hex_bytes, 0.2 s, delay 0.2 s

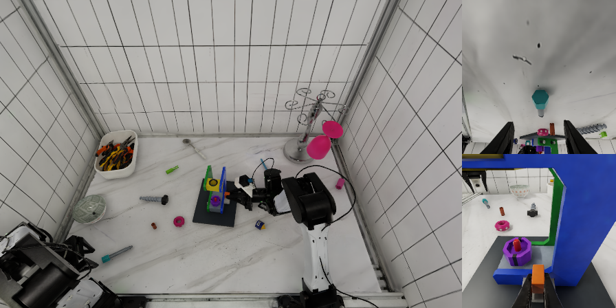R -12 837 501, -98 18 12, 12 1 99, 11. L -462 831 264, 38 90 20, -48 1 88, 50. Camera 893, -1 76 65, 100 1 0

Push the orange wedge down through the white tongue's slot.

7FF7F680D800800800FFF80080080080080080077F
